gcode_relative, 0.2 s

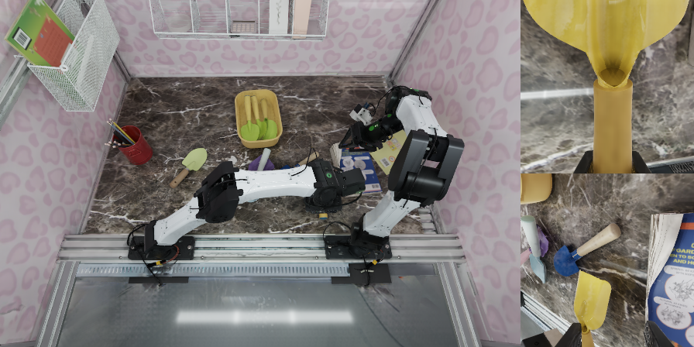R 292 -286 130, 4 55 -83, 4 -83 -55, 46. L 113 -200 59, 8 -18 -98, -2 -98 18, 24. Camera -185 -8 877, 46 0 -89, 0 -100 -1

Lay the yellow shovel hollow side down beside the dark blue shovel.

T1 G91 G1 X0.0 Y0.0 Z0.0 A0.0 B0.0 C0.0 S46.3
T2 G91 G1 X-0.3 Y-3.8 Z-8.1 A2.1 B-0.2 C-0.3 S0.0
